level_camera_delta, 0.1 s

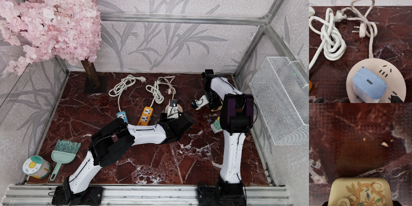R 359 815 564, 39 92 9, -24 1 97, 58. L 101 760 473, 0 44 90, 100 0 0, 63. Camera 854, 2 82 57, 100 -2 0

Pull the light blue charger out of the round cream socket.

R498499501501500501487 L500500500500500500501
